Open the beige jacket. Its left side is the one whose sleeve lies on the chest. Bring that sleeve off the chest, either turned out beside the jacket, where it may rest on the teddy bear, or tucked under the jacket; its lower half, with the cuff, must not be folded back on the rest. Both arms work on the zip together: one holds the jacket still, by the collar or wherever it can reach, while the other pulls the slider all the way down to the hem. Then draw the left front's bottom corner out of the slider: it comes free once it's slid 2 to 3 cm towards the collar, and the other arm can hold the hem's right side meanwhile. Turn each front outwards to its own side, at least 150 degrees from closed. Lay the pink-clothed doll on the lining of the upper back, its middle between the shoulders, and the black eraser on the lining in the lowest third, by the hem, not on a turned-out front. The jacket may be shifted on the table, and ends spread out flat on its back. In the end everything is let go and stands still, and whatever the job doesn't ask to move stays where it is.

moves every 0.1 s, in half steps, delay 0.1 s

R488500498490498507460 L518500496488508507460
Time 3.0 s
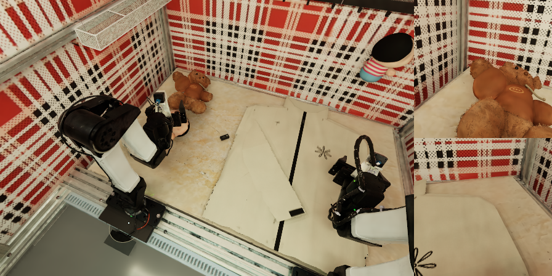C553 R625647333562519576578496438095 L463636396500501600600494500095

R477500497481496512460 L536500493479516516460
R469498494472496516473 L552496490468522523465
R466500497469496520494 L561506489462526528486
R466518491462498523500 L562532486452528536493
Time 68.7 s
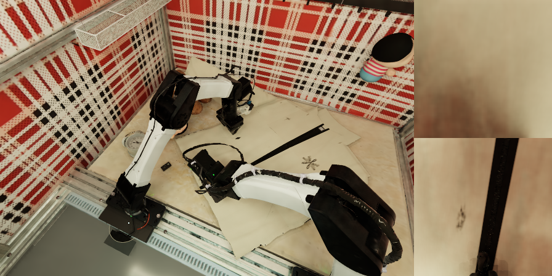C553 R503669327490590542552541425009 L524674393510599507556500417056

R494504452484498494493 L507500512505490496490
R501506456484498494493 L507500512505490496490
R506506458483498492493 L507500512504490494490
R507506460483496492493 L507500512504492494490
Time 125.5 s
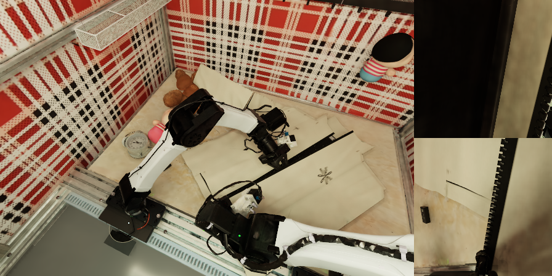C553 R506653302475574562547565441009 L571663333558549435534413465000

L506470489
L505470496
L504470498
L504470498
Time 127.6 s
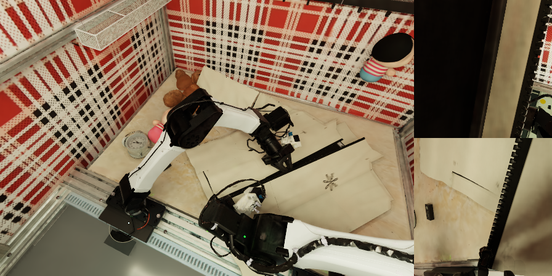C553 R507649300473574562549566443030 L572659331559548435534413465000

R496414495496488500500 L499506503
R489408500496486500500 L504494489500502500500
R493412503495484498500 L509482474500504500500
R495416504497484497500 L513472464500506500500
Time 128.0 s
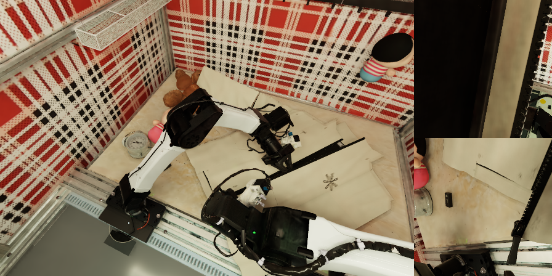C553 R506635300469573561551567446030 L573659331559548435534413465000

R497444499495486498500 L510474467
R498470495495490498500 L515466459498506501500
R499494494495494498500 L520460450499508503500
R496498495496496500500 L528454433499510503500
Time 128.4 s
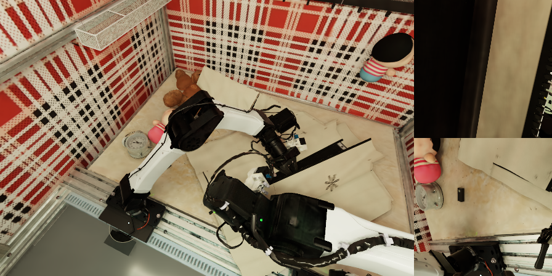C553 R507627300468574559555565448030 L575655325556548432532412464000

R492492497 L531458421499512503500
R488492498 L528478420500508504500
R489490500 L528496424499502507500
R492494501 L528516435499498507500
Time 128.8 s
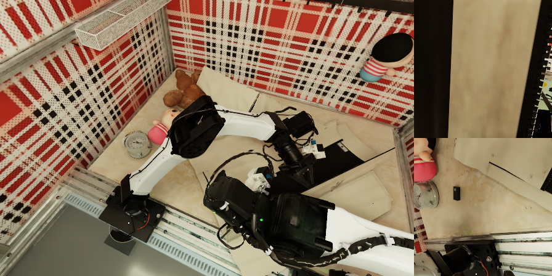C553 R507626300467575558555565448030 L580648311551546428528411463000

R495498502 L532522449502494505500
L532528462503492503500
L524530485503492503500
L520538491504492505500
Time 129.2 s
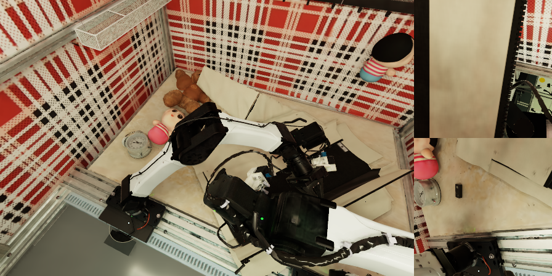C553 R506626300466575557555565447030 L584647301550546427527411463000

L519546494504492505500
L518550490504492505500
L516550487504494505500
L514550487503494507500
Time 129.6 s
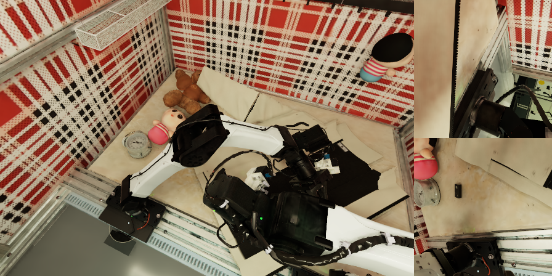C553 R506626300467575557555565447030 L585647300551546427527411463000

L513552490503494507500
L512554493503494507500
L512550493504494505500
L510544498504494505500
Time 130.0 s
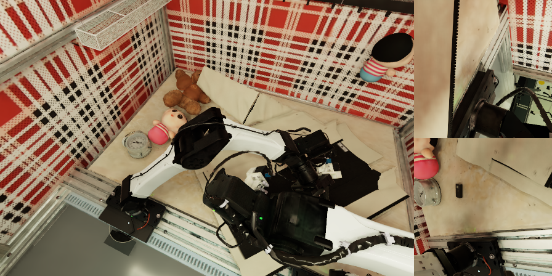C553 R506626300466575557555565448030 L587649297551546427528411464000

L507542501504494505500
L506544504505494507500
L504544505505494507500
L504544505503496507500
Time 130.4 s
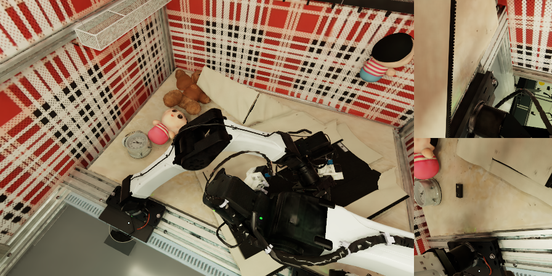C553 R506626300466575557555565448030 L587649297552546428527411463000

L503544503503496507500
L502540504502496505500
L501524502
L501506502
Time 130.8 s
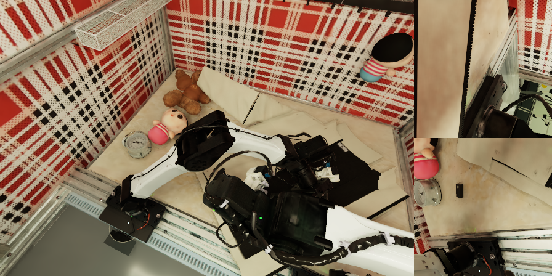C553 R506626300466575557555565448030 L587655297551548429531413463000

L503496501
L502496499
hold
hold
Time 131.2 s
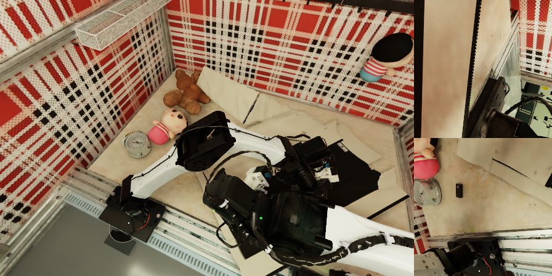C553 R506626300466575557555565448030 L588655297552548429530412462000

R502500499500500500470 L486476517512502508540
R502500499500500500470 L473456534522504515540
R502500499500500500488 L471448539523506514532
L454454550531508515507
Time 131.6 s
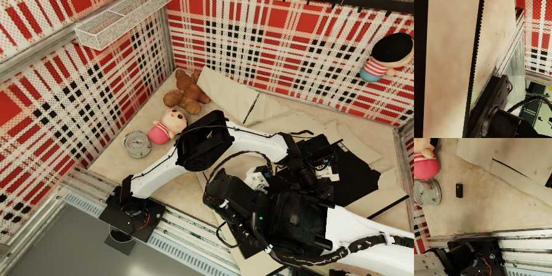C553 R506626300466575557555565448000 L587650298549554432532416457042

L433476566535508524500
L431486563530506524500
L428494566532506523500
L420510567535508524500
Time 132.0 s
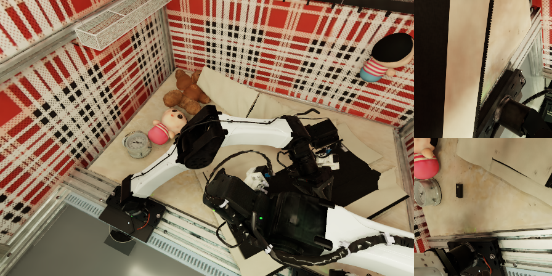C553 R506626300466575557555565448000 L581648307542567439538426445045

L427508558531508521500
L430500563532508519500
L427494569536510517500
L437486560532510514500
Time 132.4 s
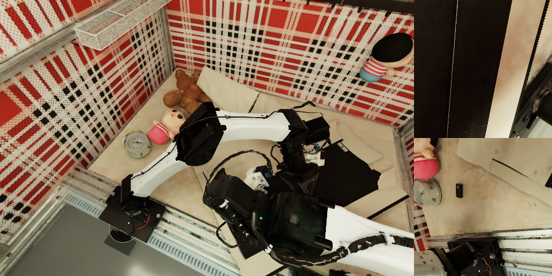C553 R506626300466575557555565448000 L573654314533579448544438435045

R530500498501502502500 L437480560532508512500
R560500498502504504500 L439476559532508512500
R587502495504504505500 L436476563532508512500
R563500494 L445474550524508509500
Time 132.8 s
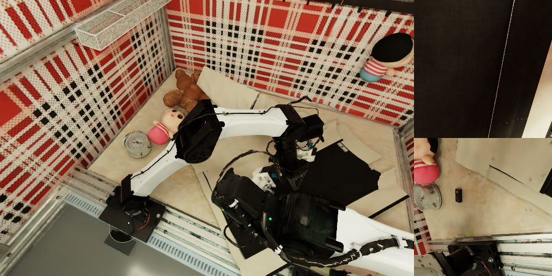C553 R512625301467573559553566447000 L566657321525588459546452425045

R557504490502500504500 L441480550523508512500
R561512489499498503500 L437484551526508515500
R580518489499500503500 L429486557530508518500
R559510490 L441480545523506514500
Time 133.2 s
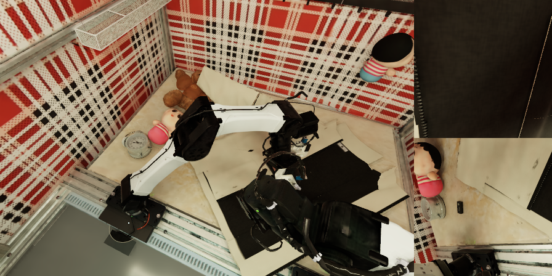C553 R523624301466570563548570447000 L561659328518593468546463419045

R555510487499496503500 L440478548523506514500
R559518485496496502500 L437480551525506513500
R581524485496498502500 L428484560529506516500
R556516484 L441478550523506514500
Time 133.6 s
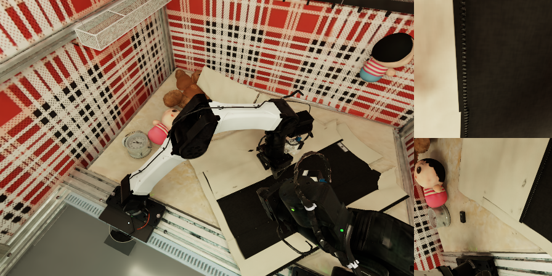C553 R537623301466567566542574448000 L553661335510597480546478414045

R551518482497492499500 L446478552525506513500
R556522482496492500500 L442480552526508515500
R569528483496494500500 L434484553527508517500
R550520480496492500500 L443480549523506512500
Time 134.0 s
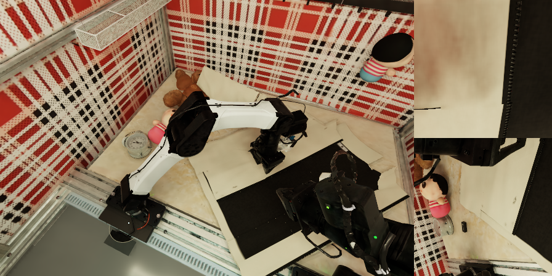C553 R550623301468564569538576447000 L547663341503599490545490411045

R531516480495486502500 L459484540517504508500
R518522481492484501500 L473488529512502503500
R523520483495486502500 L478492520510502502500
R516516482495486502500 L479492518507502501500
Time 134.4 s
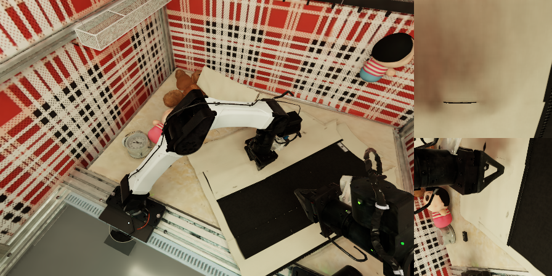C553 R558623300468563571536577448000 L544666344498600496544497410045

R506516484495484502500 L483488516506502499500
R500516485495484502500 L485484515506502499500
R498512486497484503500 L485482515
R498510486497486503500 L483480516
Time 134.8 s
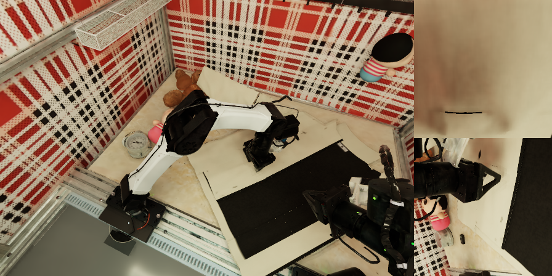C553 R562624299468563570537577448000 L543668345498600497544498410045

R499510487498488505500 L482482514
R500512489498488505500 L482482514
R493510490498488505500 L482478514
R487510490497488503500 L484474513
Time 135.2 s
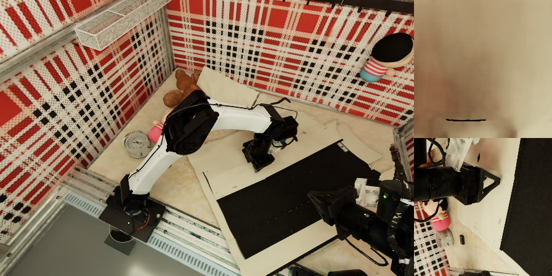C553 R565624299468563571536577448000 L543670345498600497544498410045

R481510491497488503500 L484472513
R483508492497490503500 L486470513
R484508494495492504500 L485470511
R486508493497492503500 L484472509
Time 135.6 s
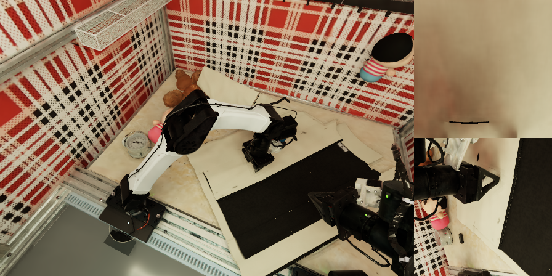C553 R565624299467563570537577449000 L543670346499600498544499410045

R489508494497494503500 L486480504
R492506497 L488492498
R497502497 L492504497
L495506498
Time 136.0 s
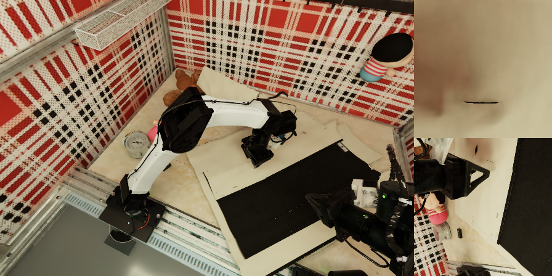C553 R563625298464563568538577449000 L541666347500600499543500410045

L499506498
L499506498
L502506499
L502506499
L502506499
L502506499
L502506499
L502506499
L502504499
L502504499
L502506499
L502504499
L502504499
L502504499
L502504499
L502516499
L502524499
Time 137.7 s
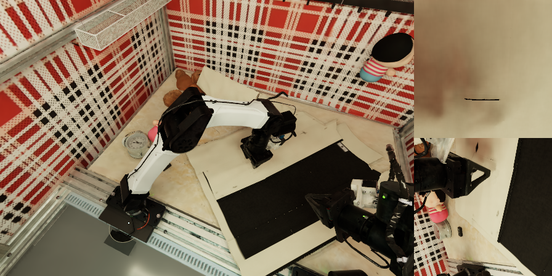C553 R563625298463563568538577449000 L541666347499600499543500410045

L500530500
L500524500
L503518501
L504516500
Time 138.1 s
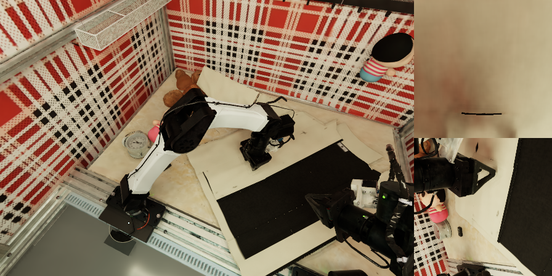C553 R563625298463563568538577449000 L541670347498600499543500410045

L503518501
L500522500
L499522498
L499520498
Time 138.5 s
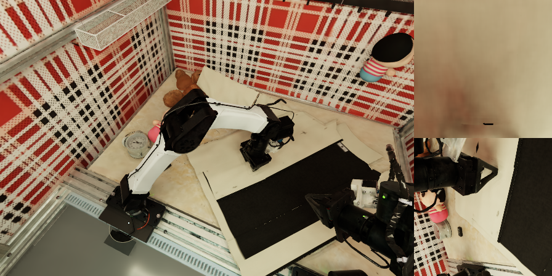C553 R563625298463563568538577449000 L541672347499600499543500410045

L499516498
L499514498
L499512498
L499510498
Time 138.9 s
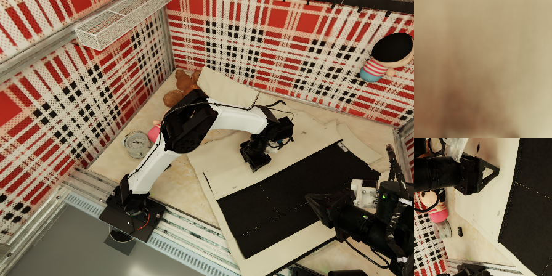C553 R563625298463563568538577449000 L541673347499600499543500410045

L499510498
L500508500
L498508501
L498508501
L499508498
L499508498501500502460
L499508498501500502460
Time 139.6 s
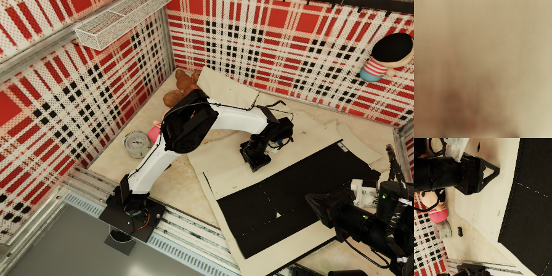C553 R563625298463563568538577449000 L541673348499600500543500410026

L497508499499500503474
L494506501499500503493
L494506501499500503494
L495506498499500503494
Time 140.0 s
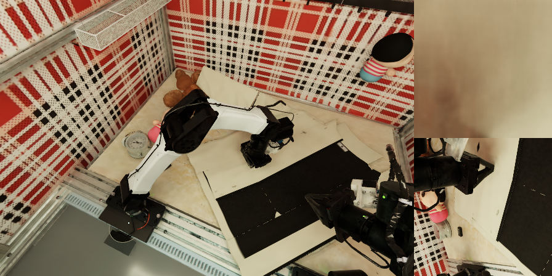C553 R563625298463563568538577449000 L542673347500600500543500410008

L495506498
L495506498
L495506498
L495506498
L495506498
L495506498
L495506498
L495506498
L496498500486500497494
L496490502472500490494
R512514523501502502500 L497484503463500486494
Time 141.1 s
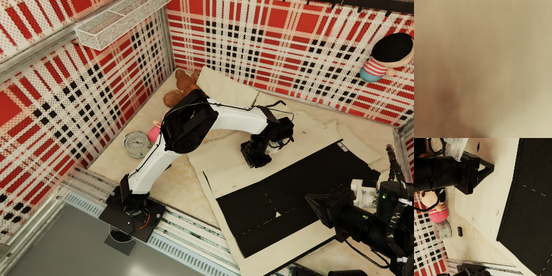C553 R563625298463563568538577449000 L542673347501600497543497410008

R526528545502502505500 L497480503460500483494
R535538565503504507500 L498480505462500484494
R531534576508498508500 L498480505464500483494
R526522580517494508500 L497480508464500483494
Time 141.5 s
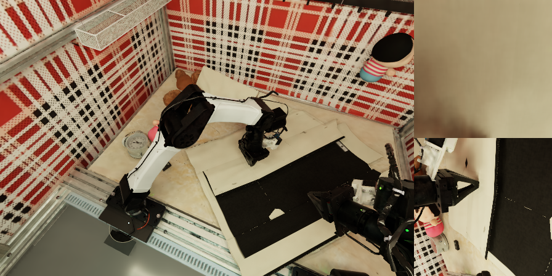C553 R570634304467566567532575442000 L541670348509597479542477412008

R525514583521494508500 L497482508467500484494
R530512585523496507500 L498482510467500484494
R531510587522496506500 L496482511467500484494
R533510586522498506500 L496482511467500484494
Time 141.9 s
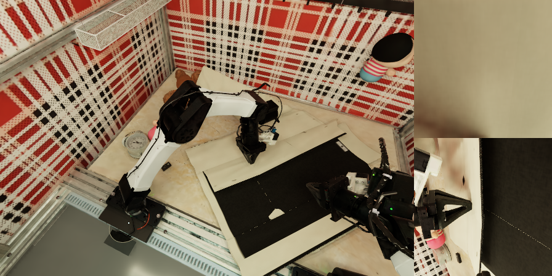C553 R575641315464564568528577443000 L541668349516591463540460418008

R534512588522498506500 L495482513467500484494
R536512587522500506500 L495484513469502483494
R535512585522500506500 L495484513469502483494
R523512584521500504500 L494484516468502481494
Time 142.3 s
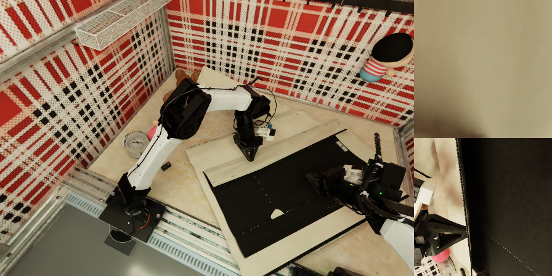C553 R580648326463561570524579443000 L540666350523582448537443427008

R512510578520500502500 L494484516470502482494
R504504570519500503500 L494486516473502483494
R501496556517500504500 L495488513481502486494
R497494549514500503500 L496492511492502491494
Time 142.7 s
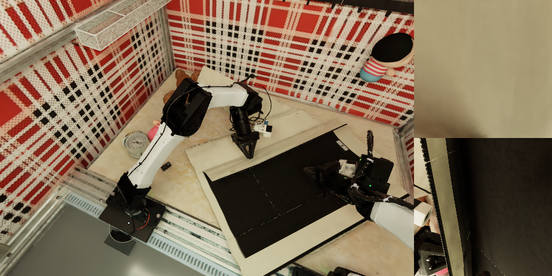C553 R582654334463559572524581446000 L540665351529571436534430437008

R493492544512500502500 L497494508497502493494
R492494541510500502500 L499496507
R494494537509502500500 L499496507
R498492536509504500500 L499496507
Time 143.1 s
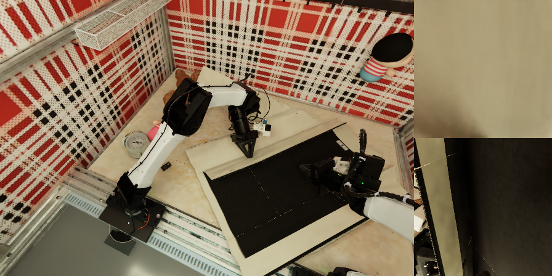C553 R581656337462557573524582448000 L540664351530570435532428438008

R498492536509504500500 L499496507
R497494534507502501500 L498498505
R497496532505502502500 L500498504
R499490529505502502500 L500498504
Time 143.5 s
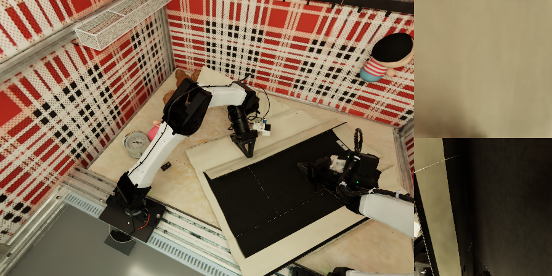C553 R580658339462557573524582448000 L540664351530569434531427439007

R500484526507502501500 L500498504
R504482524507502501500 L500498504
R502482521507502501500 L500498504
R502484521507502501500 L500498504
